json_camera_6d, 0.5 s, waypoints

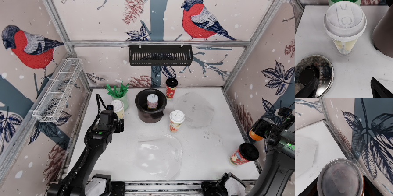R 549 134 673, 40 -14 91, 85 42 -32, 63. L -194 142 840, -2 -10 100, 100 -2 2, 81. Camera 908, 0 -63 -77
{"right": {"position": [0.549, 0.134, 0.673], "rotation": [0.333, -0.899, -0.283, 0.852, 0.416, -0.317], "gripper": 0.063}, "left": {"position": [-0.194, 0.142, 0.840], "rotation": [-0.017, -0.995, -0.098, 1.000, -0.019, 0.020], "gripper": 0.081}}

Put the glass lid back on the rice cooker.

{"right": {"position": [0.406, 0.064, 0.693], "rotation": [-0.071, -0.946, -0.315, 0.990, -0.104, 0.091], "gripper": 0.022}, "left": {"position": [-0.292, 0.215, 0.870], "rotation": [-0.151, -0.958, -0.245, 0.967, -0.195, 0.163], "gripper": 0.080}}
